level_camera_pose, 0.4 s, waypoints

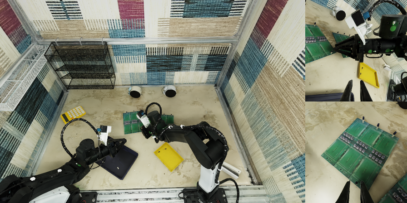R -62 831 482, -56 67 48, 69 6 72, 16. L -152 750 358, 79 23 58, 56 -65 -51, 13. Camera 884, 0 77 63, 100 1 0
R484708371444567548569506572016 L462687339579523558556435449013

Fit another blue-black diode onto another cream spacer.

R491702366458571556589520542016 L455694337561546565568427488011
